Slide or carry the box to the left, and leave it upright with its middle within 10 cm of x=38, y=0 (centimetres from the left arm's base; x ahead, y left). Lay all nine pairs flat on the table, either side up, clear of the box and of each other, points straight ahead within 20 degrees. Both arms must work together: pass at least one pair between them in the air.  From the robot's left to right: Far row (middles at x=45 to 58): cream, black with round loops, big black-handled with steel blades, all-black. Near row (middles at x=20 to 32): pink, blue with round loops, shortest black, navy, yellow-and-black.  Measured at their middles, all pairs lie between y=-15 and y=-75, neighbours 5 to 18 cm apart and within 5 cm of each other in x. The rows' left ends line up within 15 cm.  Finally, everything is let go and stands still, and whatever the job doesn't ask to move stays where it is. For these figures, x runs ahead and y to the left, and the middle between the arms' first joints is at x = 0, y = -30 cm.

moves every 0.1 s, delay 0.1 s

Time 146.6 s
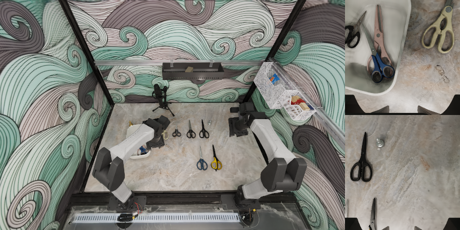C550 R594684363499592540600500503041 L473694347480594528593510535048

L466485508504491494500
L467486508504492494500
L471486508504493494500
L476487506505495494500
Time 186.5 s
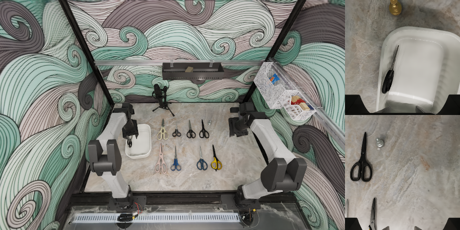C550 R594684363499592540600500503041 L438696365494598519596501527041

L486503502501503506460
L476505502502507510475
L471507503503511513500
L472506501501511512500
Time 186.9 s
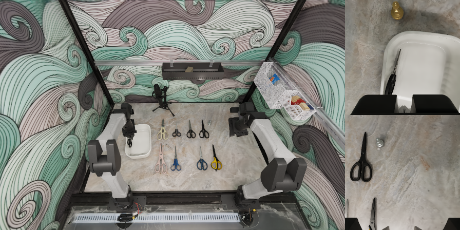C550 R594684363499592540600500503041 L435698366492597523597502525000

L478508499498509510500
L483511500498507508500
L486513500497506507500
L488513499496505506500
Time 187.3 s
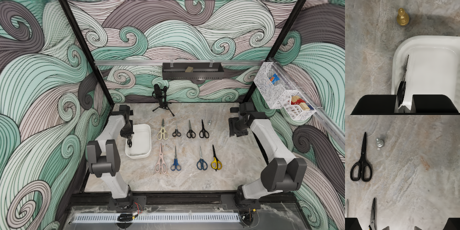C550 R594684363499592540600500503041 L430700367487596526598508518000

L489512499496504506500
L491514500496503505500
L492517499494502504500
L493517499494502504500
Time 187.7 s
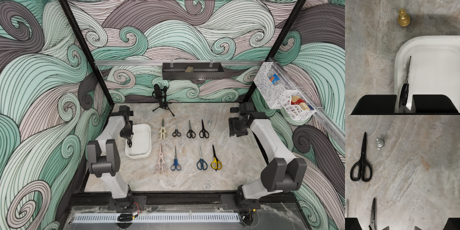C550 R594684363499592540600500503041 L429701367486595527598511515000

L494516499494502503500
L494514498494502503500
L494513498494501503500
L494513498494501503500
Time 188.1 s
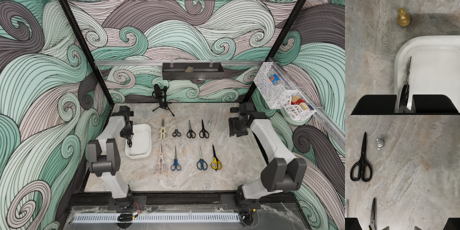C550 R594684363499592540600500503041 L428702368485595526598511515000

L496512499496501502500
L499508500498502501500
L500503500
L500503500
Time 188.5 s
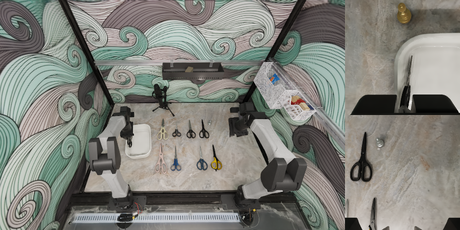C550 R594684363499592540600500503041 L428705368485596523598512514000

L500503499
L500503499
L500503500
L500503500
L500503499
L500503499
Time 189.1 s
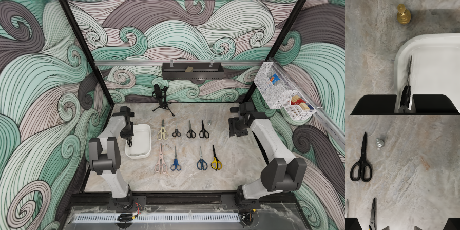C550 R594684363499592540600500503041 L428705368485596524598512513000

L500503499
L501503499
L501503499
L501503499
L501502499
L501504499
L501505499
L501505499
L501506499
L503507499
L506507499
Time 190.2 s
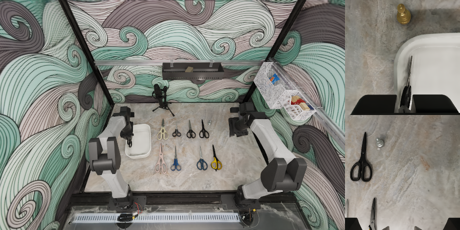C550 R594684363499592540600500503041 L427705368484596524598513513000

L510507500
L512507500
L517508501
L520508501
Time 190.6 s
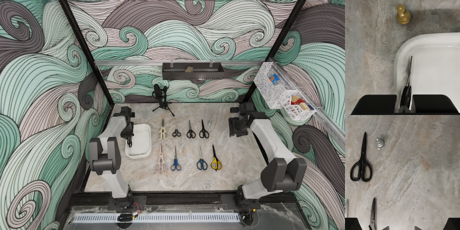C550 R594684363499592540600500503041 L428705368482595524598515512000

L525510502499498497500
L527511502499498496500
L525512502499498496500
L521513501498497496500
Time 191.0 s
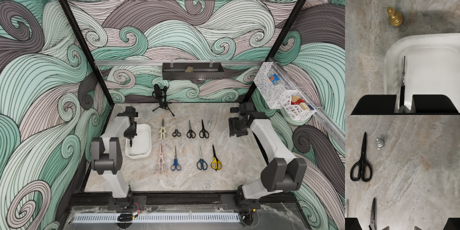C550 R594684363499592540600500503041 L433705369482595525598516511000

L515512499497497497500
L509511498497497497500
L506504499498498498500
L504496501
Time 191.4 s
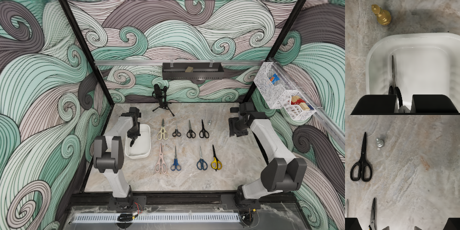C550 R594684363499592540600500503041 L437708369484596524598514511000

L505484504502497498500
L505474507503496497500
L505463507505492493540
L504455508506489490540
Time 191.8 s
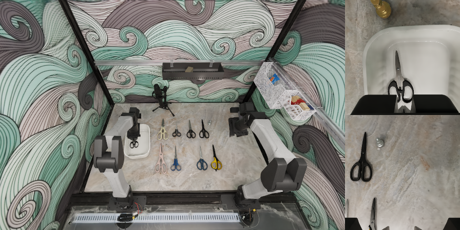C550 R594684363499592540600500503041 L437706367484597520598514512005

L503462503505489489531
L503469502505490490510
L506474500505493492500
L506474501505494493500
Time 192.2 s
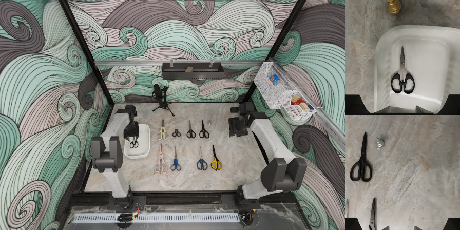C550 R594684363499592540600500503041 L436702365489598515598508521041

L505474503506494494500
L504477505507495495500
L504480506508496496500
L505480507508497496500
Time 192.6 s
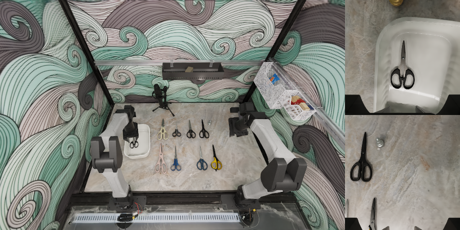C550 R594684363499592540600500503041 L437702363491599513597506524041

L504480506508497497500
L504481505507497497500
L503481505507497497500
L503482505506497497500
L503482505506498498500
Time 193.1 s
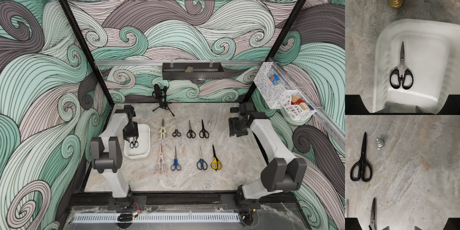C550 R594684363499592540600500503041 L437701363492599514597504525041

L503484504506498498500
L502487504504499499500
L502492504
L501496503
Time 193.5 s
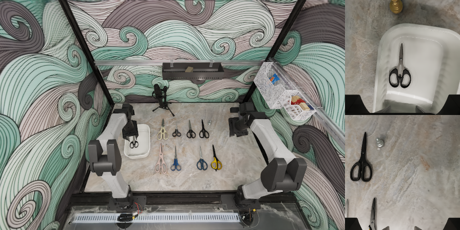C550 R594684363499592540600500503041 L438697364494598519596501527041

hold
hold
hold
hold
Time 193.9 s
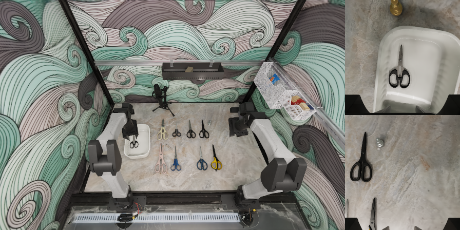C550 R594684363499592540600500503041 L438696365494598519596501527041

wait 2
L500502500
L498510499501501500487
L495518499503503501487
L493532496504505501500
L490540488502506501500
L490535487501506501500
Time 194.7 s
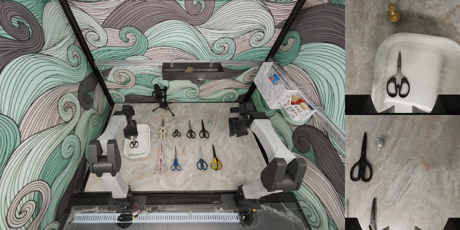C550 R594684363499592540600500503041 L437702367493596526597500525029

L492530489499505501500
L495524493499504501500
L497523495498503500500
L497524493496503500500
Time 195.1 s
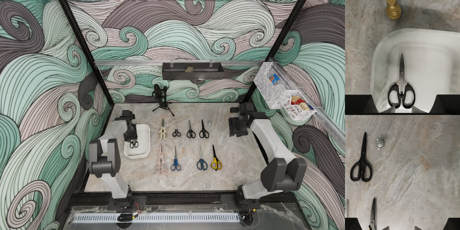C550 R594684363499592540600500503041 L435710367493595529598500522028

L497522491495502500500
L497525490494502500500
L498526489493501500500
L498526490493501500500
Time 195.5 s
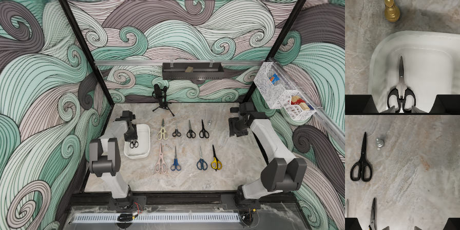C550 R594684363499592540600500503041 L435711369494595531598500521028

L498525489493501500500
L498524490493501500500
L498524489493501500500
L498522489493501500500
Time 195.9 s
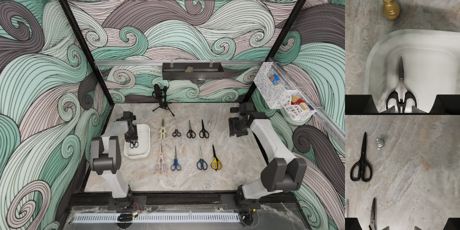C550 R594684363499592540600500503041 L435714369494596528598500521028

L498518490494501500500
L498516491495501500500
L498515491495501500500
L498514491496501500500
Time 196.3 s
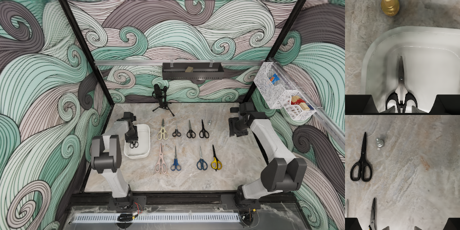C550 R594684363499592540600500503041 L435716368494596527598501521028

L498514492497501500500
L498512492
L498509493
L499505497
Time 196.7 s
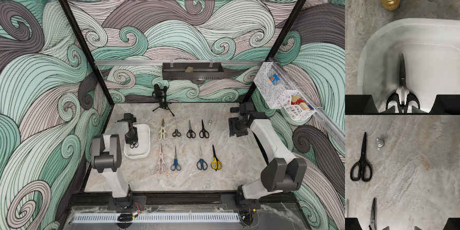C550 R594684363499592540600500503041 L434719367494597525598501520028

hold
hold
hold
L500500500501500500473
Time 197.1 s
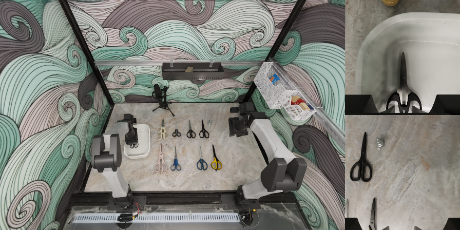C550 R594684363499592540600500503041 L434719366494597524598501520028

L500500500501500500473
L499500498500499501486
L499500498499499501486
L499500498499499501486
L499494500502500501490
L499487501504500501490
L500472505508500501490
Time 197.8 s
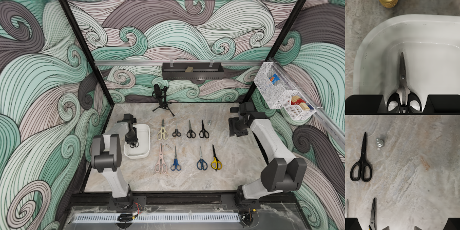C550 R594684363499592540600500503041 L435719367495597525598500519015

L501457511511500501490
L503439518516501502490
L505427524519501502490
L510423528519501502490
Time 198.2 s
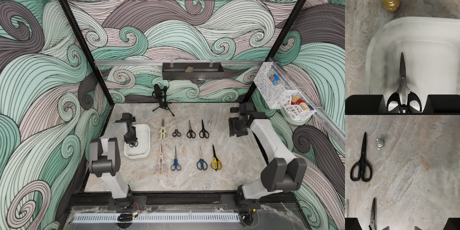C550 R594684363499592540600500503041 L435712366495595529598499519015

L517425525516500503490
L530443515509500501490
L538459507504499500490
L539470503501498499490
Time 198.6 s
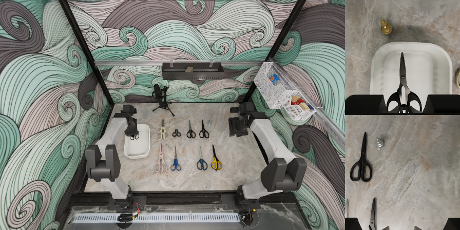C550 R594684363499592540600500503041 L441696370494593536599500517015

L540473505501496499490
L541476507502496498490
L543479507501496498490
L532483506502496498490
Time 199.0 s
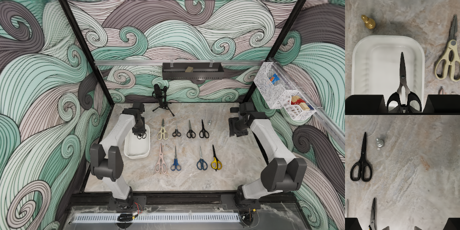C550 R594684363499592540600500503041 L454691368495595532599500516015

L528483505501496499490
L525483501500496500490
L527483501500497500490
L525484502501497499490
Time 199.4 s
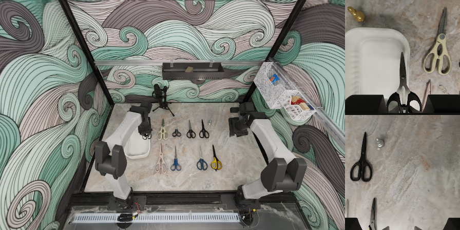C550 R594684363499592540600500503041 L462689366495596528599501517015

L520486503501497499490
L517487504502497499490
L513488506503498499490
L511489504502498499490
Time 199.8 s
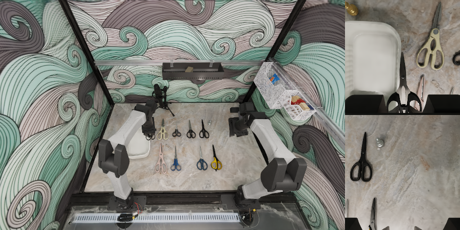C550 R594684363499592540600500503041 L467688364494597525598501518015

L510490502500498499490
L511491501499498499490
L513492501499498499490
L513492501
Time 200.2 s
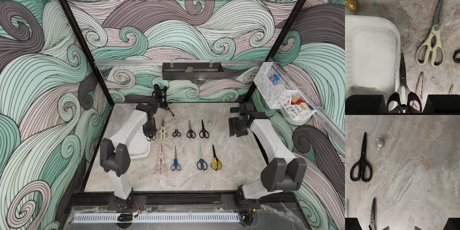C550 R594684363499592540600500503041 L468688363493598521598503520015

L511491503
L509490505502499498490
L508490505502499498490
L508490506503499498490
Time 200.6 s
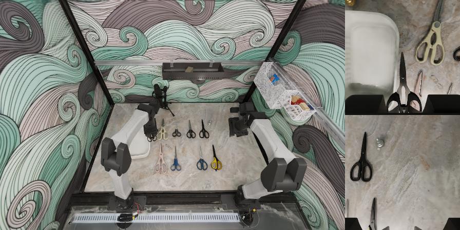C550 R594684363499592540600500503041 L469689362493598519598503521015

L508490506503500498490
L507491505503500498490
L504495502
L502498500
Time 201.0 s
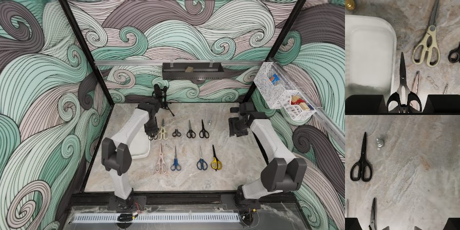C550 R594684363499592540600500503041 L471686363494598521598501521015

hold
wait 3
L506503495499501501490
L511506489498502501490
L521511482498503501490
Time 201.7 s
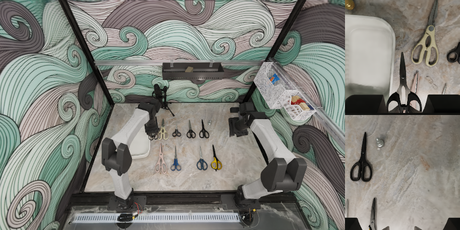C550 R594684363499592540600500503041 L472686363494598521598501521015

L525517476497503502490
L524519474497502502490
L525519476499502502490
L526518480501501502490
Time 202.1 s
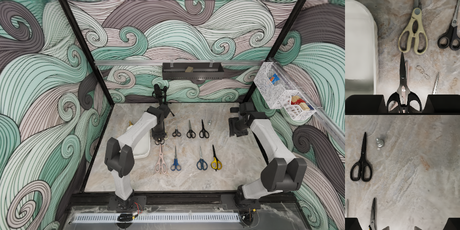C550 R594684363499592540600500503041 L482690356495598519599502515015

L528518480501501502490
L528518481501501502490
L528521482501501503490
L527525482501501503490
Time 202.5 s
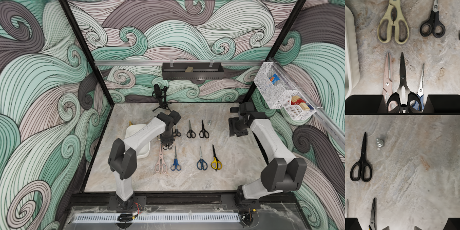C550 R594684363499592540600500503041 L495694350498598521600500509015

L527528481500501504490
L526528481500501504490
L527528483501501504490
L527528483501501504490
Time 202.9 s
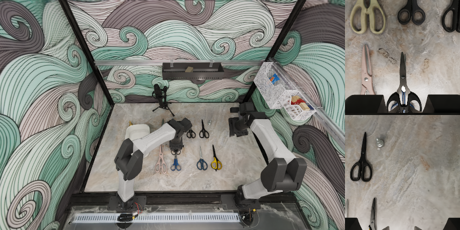C550 R594684363499592540600500503041 L508699344499597523600500504015

L526528483501501504490
L526526486501501503490
L525527488
L525529489502499502490
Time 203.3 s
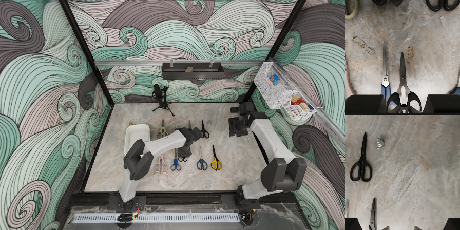C550 R594684363499592540600500503041 L518708337497598522600503500015

L516521494502498502490
L512518500503498500490
L511516506504498498490
L508514508504498498490
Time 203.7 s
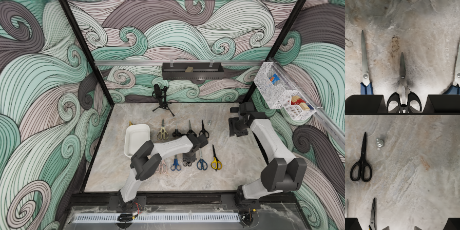C550 R594684363499592540600500503041 L525715334498597523600502500015

L502515505
L498512502
L496510502
L496507502
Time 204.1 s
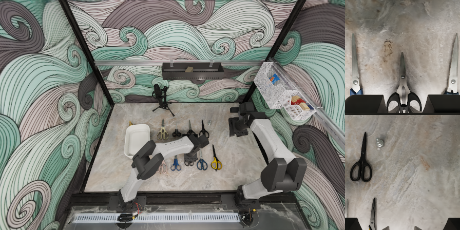C550 R594684363499592540600500503041 L527717335499597524600500501015

L496506502
L496506502502500501515
L496506502502500501515
L494507500501500502514
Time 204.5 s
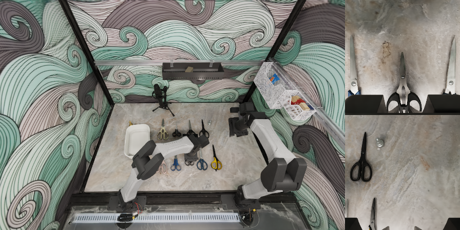C550 R594684363499592540600500503041 L528717336500597525600499501023

L493505498
L496503499
L498501500
hold
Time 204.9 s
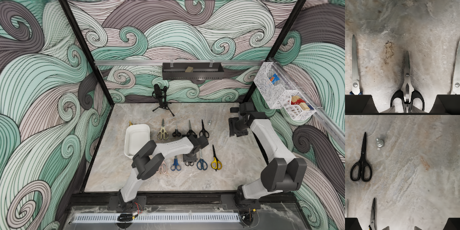C550 R594684363499592540600500503041 L527719336499597526600501501028

hold
L500497500
L502494501501500499500
L506485504502500497500
L510476506503500496500
L510462508504500495500
L513449511505500492500
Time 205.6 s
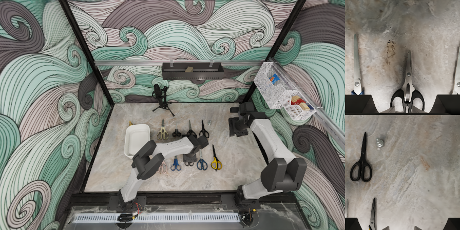C550 R594684363499592540600500503041 L526718336497597525600503501028

L500449510504500493540
L484452508502500496540
L477456505501501497532
L469464508501500498510
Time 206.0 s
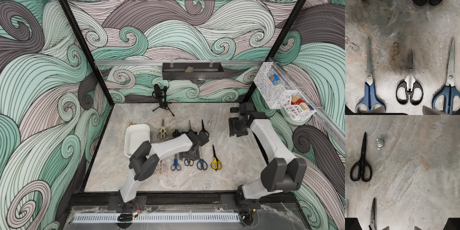C550 R594684363499592540600500503041 L523708336497597525600503501068

L464471508
L457476505499501500500
L467481503
L469481505500502498500
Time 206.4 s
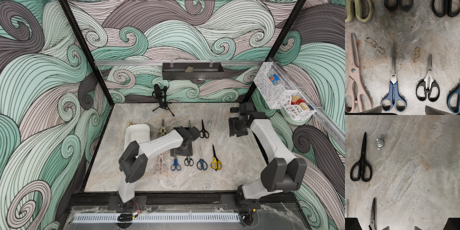C550 R594684363499592540600500503041 L512702338495597525600504503073

L467480506500502496500
L465478508501502496500
L464476509501502495500
L464477508501503495500
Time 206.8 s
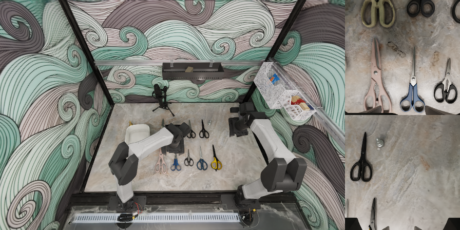C550 R594684363499592540600500503041 L500698340494597525600505504073

L464479507501503496500
L463480507501504496500
L462480506501504496500
L463480505500504496500
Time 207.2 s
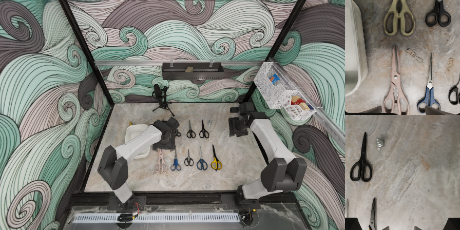C550 R594684363499592540600500503041 L487694344495596527600504504073

L466481503500504497500
L471484501500505497500
L476486499499504497500
L480488498499504497500
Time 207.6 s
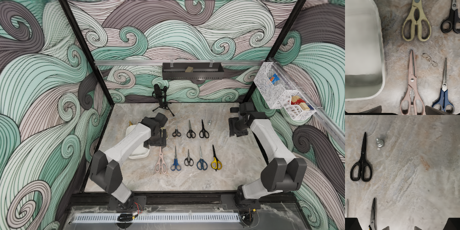C550 R594684363499592540600500503041 L475690346496596527600503504073

L485488498499503497500
L489489498500503497500
L491489498500503497500
L492489498501502496500
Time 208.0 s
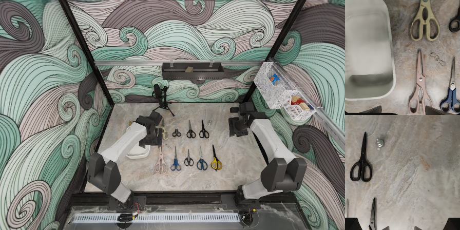C550 R594684363499592540600500503041 L470689346495597525600504503073

L492489497501502496500
L492489497501502496500
L491490497500502497500
L494491496500501497500
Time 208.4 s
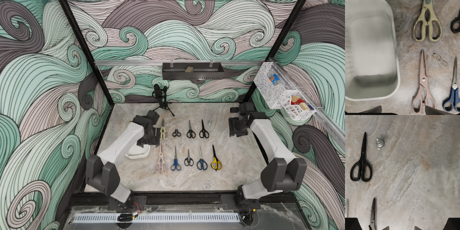C550 R594684363499592540600500503041 L467688346496597526600504502073

L497492497500501497500
L499491497501501497500
L500491497501501497500
L500491498501501497500
